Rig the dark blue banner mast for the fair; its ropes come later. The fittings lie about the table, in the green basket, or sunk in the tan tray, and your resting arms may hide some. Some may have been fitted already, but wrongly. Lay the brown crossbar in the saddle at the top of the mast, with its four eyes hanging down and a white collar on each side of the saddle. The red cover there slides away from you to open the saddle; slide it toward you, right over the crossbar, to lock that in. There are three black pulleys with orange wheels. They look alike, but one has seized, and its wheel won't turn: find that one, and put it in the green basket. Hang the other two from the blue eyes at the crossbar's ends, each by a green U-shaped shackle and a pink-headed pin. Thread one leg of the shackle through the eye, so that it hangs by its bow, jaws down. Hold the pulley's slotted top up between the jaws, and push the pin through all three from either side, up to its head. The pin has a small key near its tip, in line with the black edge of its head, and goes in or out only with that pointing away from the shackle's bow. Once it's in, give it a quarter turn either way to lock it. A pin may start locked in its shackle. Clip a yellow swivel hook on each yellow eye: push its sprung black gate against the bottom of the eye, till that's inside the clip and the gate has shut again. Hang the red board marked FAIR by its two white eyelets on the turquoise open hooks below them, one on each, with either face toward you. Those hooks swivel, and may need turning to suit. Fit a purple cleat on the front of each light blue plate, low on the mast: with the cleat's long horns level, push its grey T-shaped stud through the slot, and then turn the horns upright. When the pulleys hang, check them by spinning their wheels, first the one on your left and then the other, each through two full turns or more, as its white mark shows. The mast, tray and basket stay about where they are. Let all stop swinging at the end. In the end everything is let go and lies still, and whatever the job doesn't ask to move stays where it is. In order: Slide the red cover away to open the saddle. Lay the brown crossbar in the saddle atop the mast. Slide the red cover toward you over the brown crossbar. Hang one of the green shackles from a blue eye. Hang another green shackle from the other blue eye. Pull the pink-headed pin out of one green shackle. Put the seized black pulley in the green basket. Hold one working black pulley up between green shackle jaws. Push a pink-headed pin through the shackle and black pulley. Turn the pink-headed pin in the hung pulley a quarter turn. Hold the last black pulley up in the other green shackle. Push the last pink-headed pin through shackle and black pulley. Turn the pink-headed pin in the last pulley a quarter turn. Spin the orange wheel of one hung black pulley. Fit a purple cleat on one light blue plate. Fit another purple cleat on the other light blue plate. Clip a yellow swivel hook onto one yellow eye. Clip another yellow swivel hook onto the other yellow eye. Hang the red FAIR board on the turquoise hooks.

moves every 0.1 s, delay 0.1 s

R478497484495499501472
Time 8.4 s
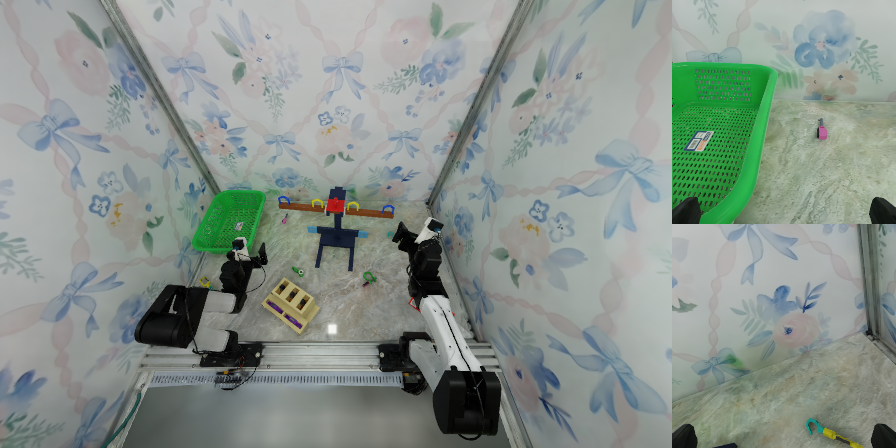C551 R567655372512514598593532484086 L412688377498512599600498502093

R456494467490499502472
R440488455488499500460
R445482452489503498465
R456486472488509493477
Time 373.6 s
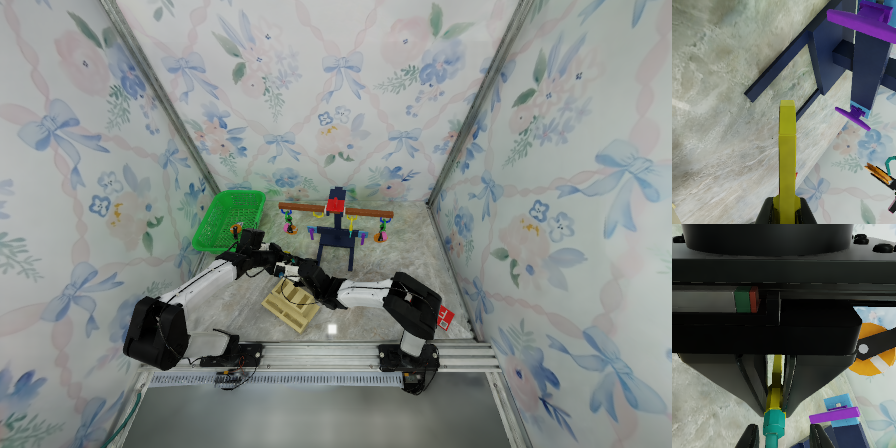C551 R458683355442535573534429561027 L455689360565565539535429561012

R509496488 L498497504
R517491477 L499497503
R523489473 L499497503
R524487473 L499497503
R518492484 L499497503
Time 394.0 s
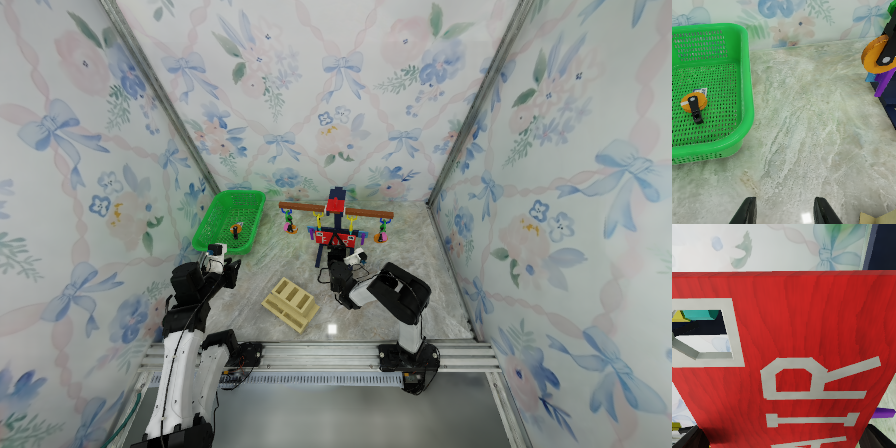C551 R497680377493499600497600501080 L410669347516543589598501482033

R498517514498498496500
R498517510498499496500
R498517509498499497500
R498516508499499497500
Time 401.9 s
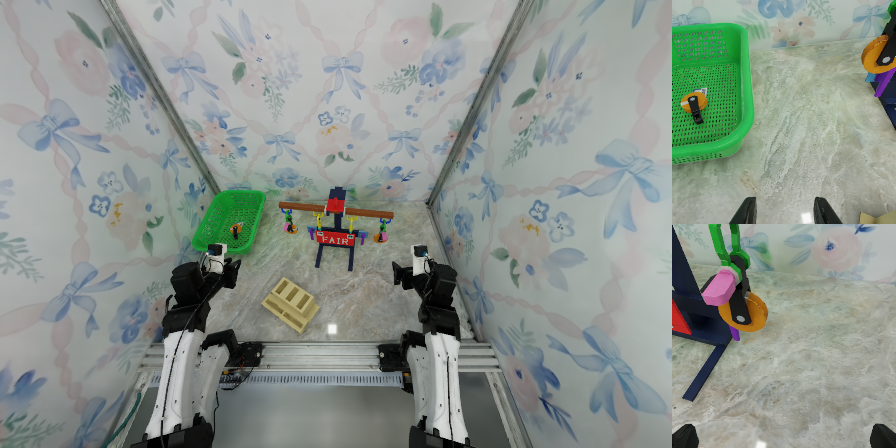C551 R559669346486542590599499516091 L410669347516543589598501482033

done
